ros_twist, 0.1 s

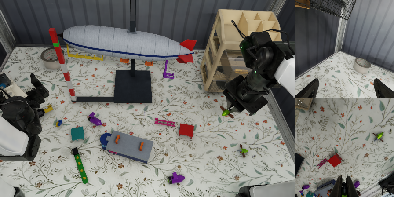R 258 -287 181, 19 4 -98, -81 -56 -18, 5. L 376 368 152, 90 44 3, 42 -89 19, 88. Camera -122 2 696, 63 -6 -78, -4 -100 5

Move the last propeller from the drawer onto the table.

right_twist: {linear: {x: -0.035, y: 0.011, z: -0.065}, angular: {x: -0.05, y: 0.08, z: 0.21}}
right_gripper: {position: 0.000}
left_twist: {linear: {x: 0.000, y: 0.000, z: 0.000}, angular: {x: 0.00, y: 0.00, z: 0.00}}
left_gripper: {position: 0.088}
